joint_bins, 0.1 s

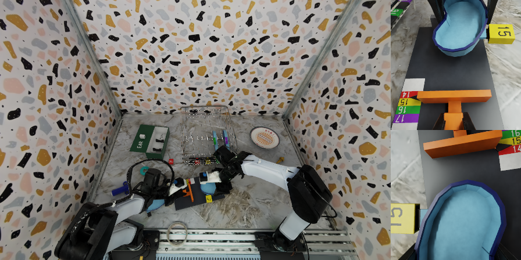R joints 41 100 64 -45 -25 -53, 208 -34 67, -15 41 -90, 99 14 -10, 69. L joints -19 71 13 10 45 38, 187 113 58, 22 -83 -51, -97 -25 0, 16. Camera -110 67 870, 64 -1 -77, 1 -100 2

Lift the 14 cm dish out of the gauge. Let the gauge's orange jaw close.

132 124 132 121 145 167 150 127 129 128 130 127 127 83
